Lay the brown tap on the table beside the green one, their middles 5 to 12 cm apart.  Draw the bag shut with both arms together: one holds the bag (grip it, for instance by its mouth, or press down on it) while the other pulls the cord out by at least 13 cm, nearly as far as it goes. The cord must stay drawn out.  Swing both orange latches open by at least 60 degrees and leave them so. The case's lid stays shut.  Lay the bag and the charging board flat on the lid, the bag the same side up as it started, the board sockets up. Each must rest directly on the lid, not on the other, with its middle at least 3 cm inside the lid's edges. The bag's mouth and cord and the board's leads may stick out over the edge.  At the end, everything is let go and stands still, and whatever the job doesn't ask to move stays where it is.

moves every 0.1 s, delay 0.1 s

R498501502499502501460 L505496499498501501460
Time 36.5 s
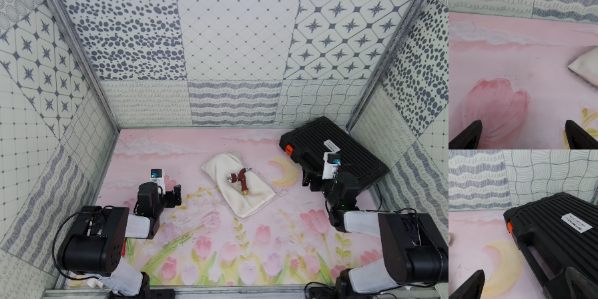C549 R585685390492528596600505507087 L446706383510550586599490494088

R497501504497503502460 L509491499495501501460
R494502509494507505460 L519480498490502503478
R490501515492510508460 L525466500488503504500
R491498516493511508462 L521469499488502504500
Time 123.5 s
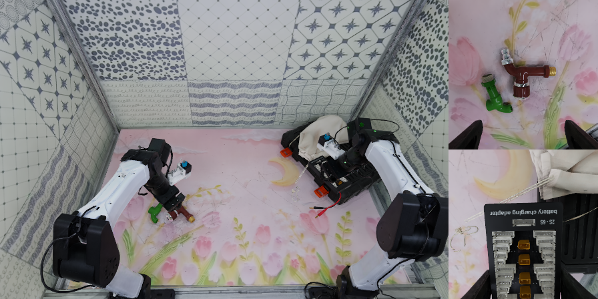C549 R593680377487596523588501547067 L454688358512599510571498430086

R530493525504501502490
R524493519503501502490
R523494518503501502490
R525493521504501502490
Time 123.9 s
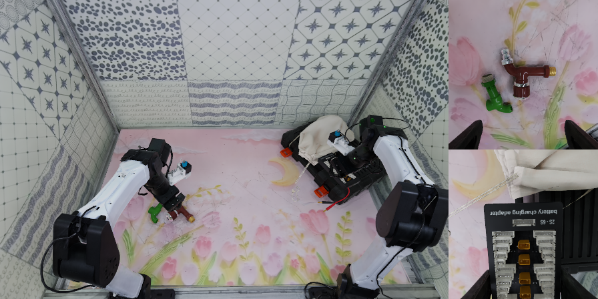C549 R603682382488596523590501543067 L454688358512599510571498430086

R530494526504502502490
R524494520503501502490
R524494519503501502490
R525494519503501502490
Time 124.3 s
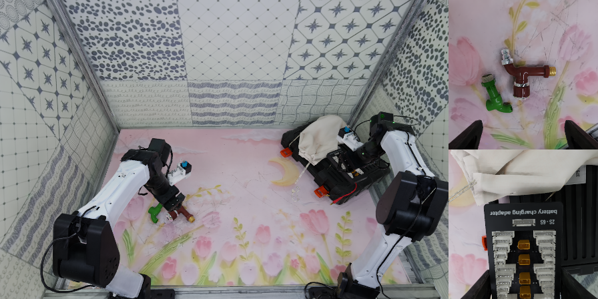C549 R613683388489596525592501538067 L454688358512599510571498430086

R530494524503502502490
R522495518503501502490
R523497517502502502490
R524498517502502502490
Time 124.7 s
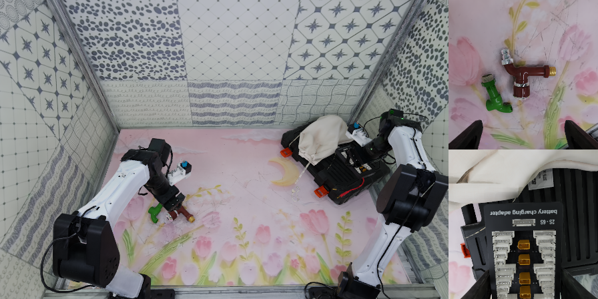C549 R623685394490596526594500534067 L454688358512599510571498430086

R530498524503503502490
R522499518502502502490
R514506510
R505511505
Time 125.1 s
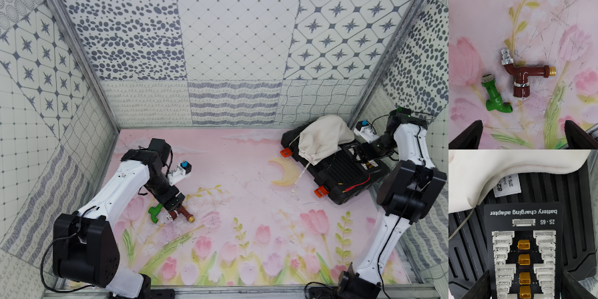C549 R633688400492596527596500529067 L454688358512599510571498430086

R503513506502499502490
R501511507502498502490
R499512507502498502490
R498510507503498502490
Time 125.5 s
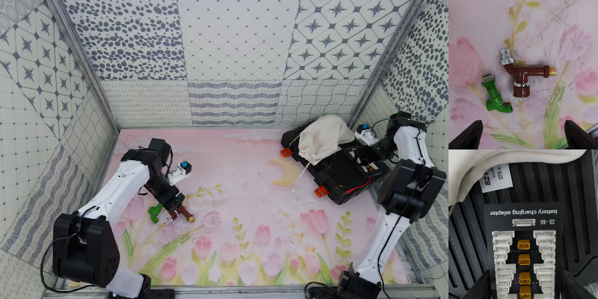C549 R635692400491596526596501529067 L454688358512599510571498430086

R497509506503498502490
R497507506503498502490
R498504507504498501490
R498502507504498501490
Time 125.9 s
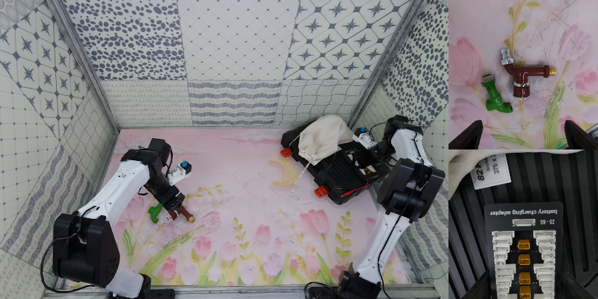C549 R635697400491596525596501529067 L454688358512599510571498430086

R497502506503498502490
R497503505502498501490
R497503503
R497503502
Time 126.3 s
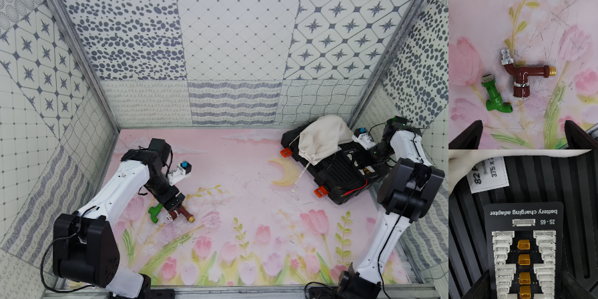C549 R635698401491596528596501529067 L454688358512599510571498430086

R498502500
R498502500
R497502501
R497502501
R498502500
R499502500
R499502500
R498502500500499501522
R498502500500499501522
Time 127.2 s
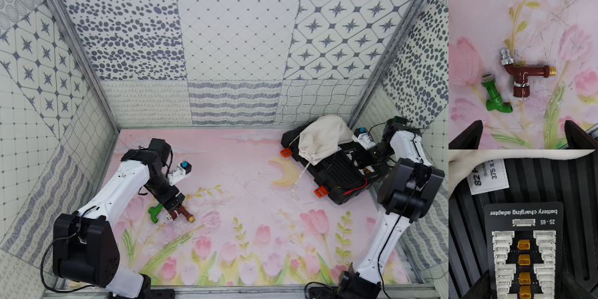C549 R635698401491596528595501530068 L454688358512599510571498430086

R498502500500499501519
hold
hold
hold
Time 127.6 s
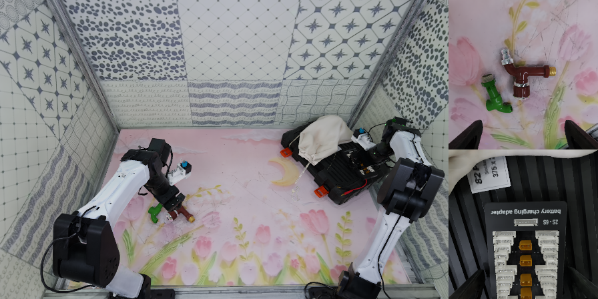C549 R634699401490595528595501531087 L454688358512599510571498430086

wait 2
R500495499
R500491498
R500477494
R500464491
R497452488
R492445485
R489445484
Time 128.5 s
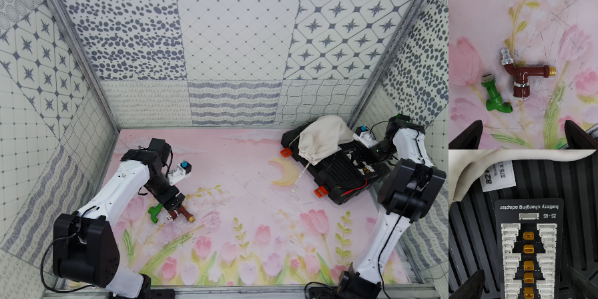C549 R634694399488596526595503531087 L454688358512599510571498430086

R488444486503500498500
R491453489503501498500
R493463491503501498500
R494473493
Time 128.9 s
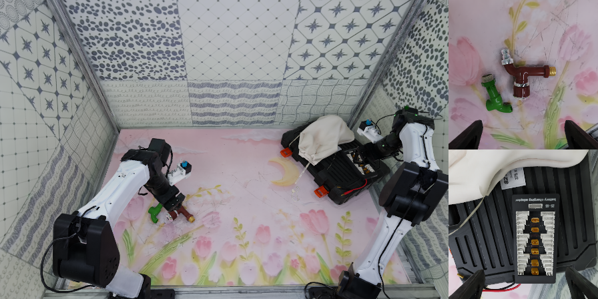C549 R632683396488596526595503531087 L454688358512599510571498430086

R495478495
R496478497503501498500
R497478498503501498500
R497478499504501498500
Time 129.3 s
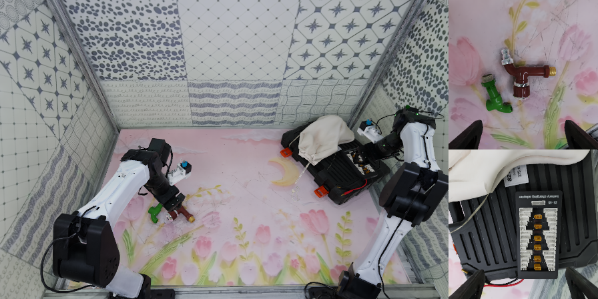C549 R631683395488596525595504531087 L454688358512599510571498430086

R497477500504501498500
R498480500504501498500
R498485500503500498500
R499494500
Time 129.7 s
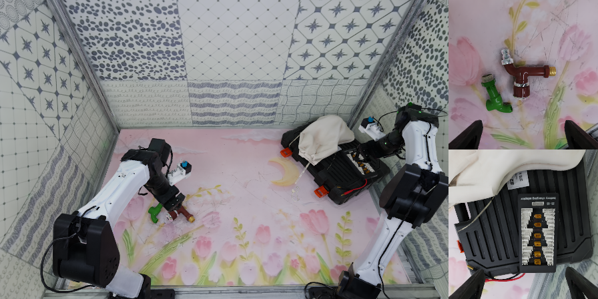C549 R631678395489595528595502531087 L454688358512599510571498430086

hold
R501504500
R502504500
R502504500
R502504500
R502504500
R502504500
R501503500
R501504500
R501503501
R501503501
R501503501
R501503501
R501502500
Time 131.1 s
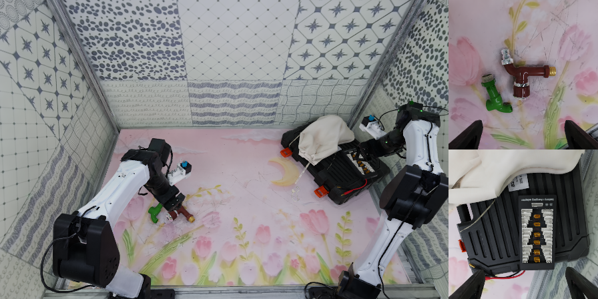C549 R630677395490595529595501531087 L454688358512599510571498430086

R500501500
hold
hold
hold
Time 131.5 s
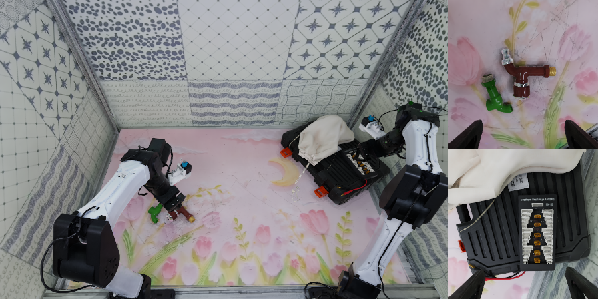C549 R630677395489595528595502531087 L454688358512599510571498430086

hold
hold
hold
hold
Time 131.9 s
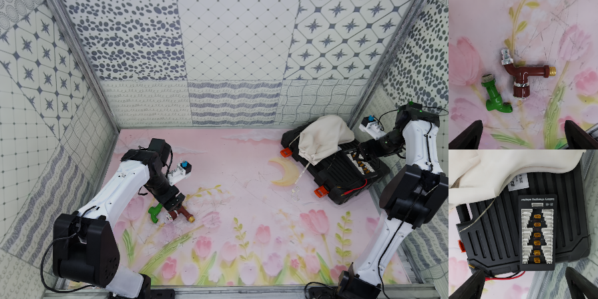C549 R630677395489595528595502530087 L454688358512599510571498430086

hold
hold
hold
hold
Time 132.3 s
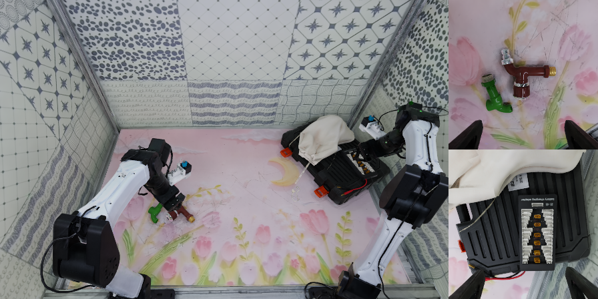C549 R630677395489595528595502530087 L454688358512599510571498430086

hold
